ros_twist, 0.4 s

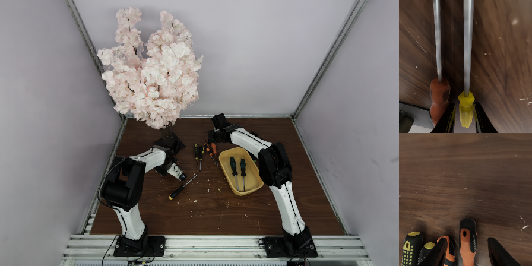R 528 -20 66, 52 20 -83, 13 -98 -16, 49. L 353 241 21, 26 13 -96, -83 54 -15, 24. Camera -116 65 881, 64 0 -77, 0 -100 0

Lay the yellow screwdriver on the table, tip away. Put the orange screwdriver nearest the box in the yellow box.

right_twist: {linear: {x: 0.001, y: 0.000, z: -0.001}, angular: {x: 0.00, y: -0.01, z: 0.00}}
right_gripper: {position: 0.050}
left_twist: {linear: {x: 0.000, y: 0.000, z: 0.000}, angular: {x: 0.00, y: 0.00, z: 0.00}}
left_gripper: {position: 0.023}
